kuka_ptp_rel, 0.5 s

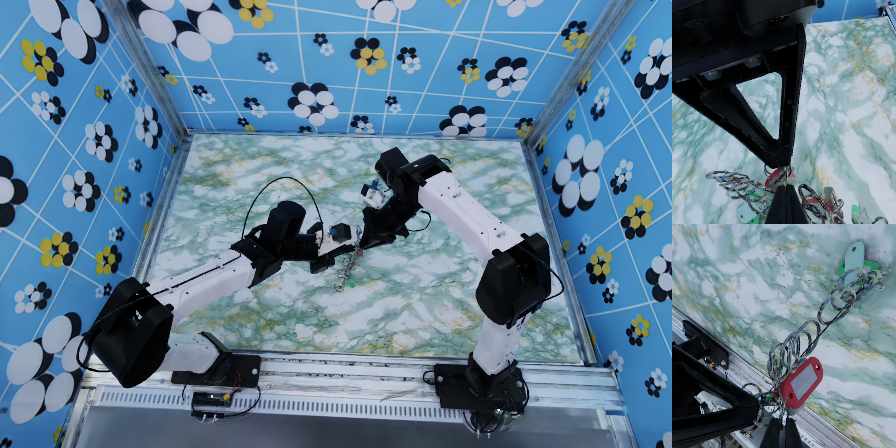R joints 32 107 97 -76 -34 16, 264 -32 168, -25 50 -83, 20 -81 -55, 4. L joints -35 78 42 4 34 31, 252 5 165, 23 -86 -45, -97 -17 -16, 1. Camera -115 12 918, 50 3 -87, 5 -100 -1

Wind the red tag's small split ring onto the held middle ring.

R: PTP_REL {A1 0.07, A2 0.11, A3 0.26, A4 -0.40, A5 0.11, A6 -0.30}
R: GRIP(0.0)
L: PTP_REL {A1 -0.12, A2 -0.06, A3 0.22, A4 -0.28, A5 -0.15, A6 1.07}
L: GRIP(0.0)
